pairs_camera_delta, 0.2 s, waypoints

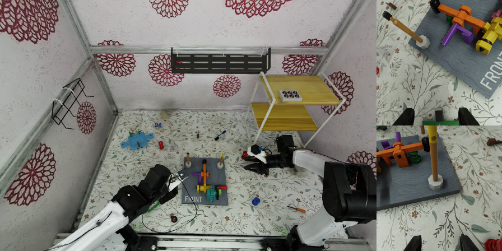R 275 178 820, -79 21 58, 26 -73 63, 42. L -67 231 714, 35 6 93, 51 82 -25, 43. Camera 833, -1 -65 -76

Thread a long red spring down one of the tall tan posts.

R: position x=+27 y=-15 z=+27 rotation rx=-3.0 ry=+6.7 rz=-1.8 | L: position x=+0 y=+0 z=+0 rotation rx=+0.0 ry=+0.0 rz=-0.1 grip=-1
